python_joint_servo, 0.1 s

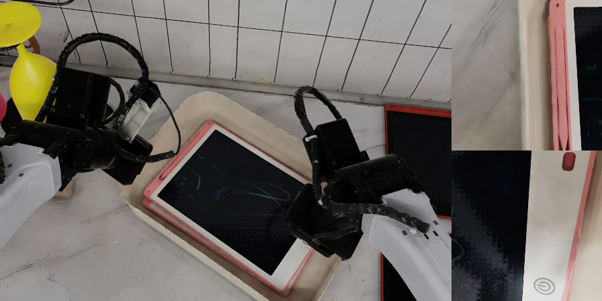R joints 25 135 118 -63 -7 51, 444 -72 49, 9 19 -98, -41 -89 -21, 20. L joints -7 126 101 -32 12 17, 541 208 76, 49 -29 -82, -48 -88 2, 3. Camera 160 24 766, 50 6 -86, 13 -99 1
right.servo_j([0.430, 2.356, 2.066, -1.105, -0.127, 0.886])
right.gripper.move(0.020)
left.servo_j([-0.114, 2.201, 1.757, -0.562, 0.215, 0.302])
left.gripper.move(0.003)

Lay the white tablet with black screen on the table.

right.servo_j([0.428, 2.367, 2.071, -1.165, -0.103, 0.890])
right.gripper.move(0.021)
left.gripper.move(0.000)
